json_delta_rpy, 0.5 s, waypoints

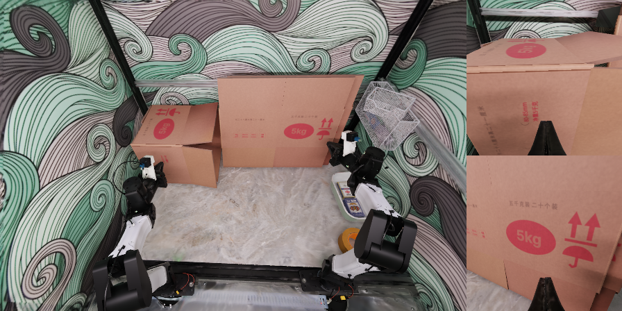R 455 -371 281, 93 36 -10, 36 -93 -3, 0. L 397 341 251, 98 -16 -8, -16 -99 1, 0. Camera -110 38 911, 64 0 -77, -2 -100 -2

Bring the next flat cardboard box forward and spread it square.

{"right": {"position": {"x": 14.1, "y": -49.1, "z": -7.4}, "rotation": {"roll": -1.0, "pitch": -3.3, "yaw": 1.3}}, "left": {"position": {"x": 3.5, "y": -7.4, "z": 72.9}, "rotation": {"roll": -1.2, "pitch": -4.9, "yaw": -2.5}}}
